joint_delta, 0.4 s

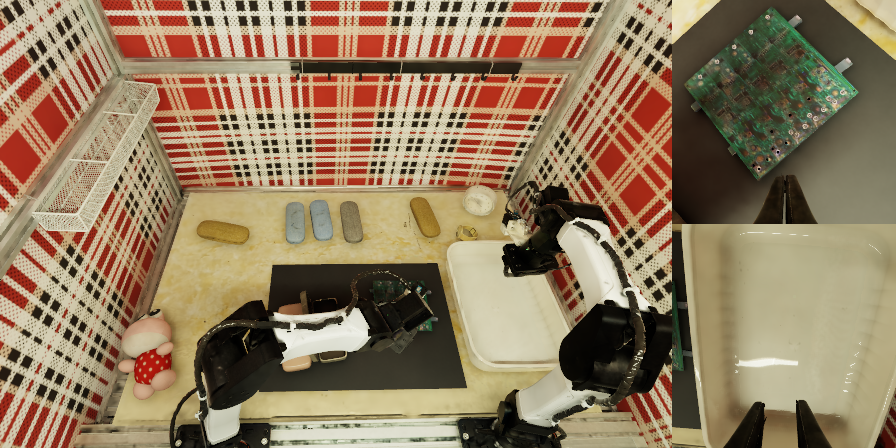R joints -12 92 86 -74 -2 -17, 314 -361 174, 16 2 -99, 9 -100 0, 20. L joints -66 106 72 -27 -18 -17, 227 -82 85, 45 -32 -83, -68 -72 -9, 3. Camera -128 80 895, 64 -3 -77, -2 -100 1

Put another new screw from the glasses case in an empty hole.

R500500500500500500501 L554596691241616656497
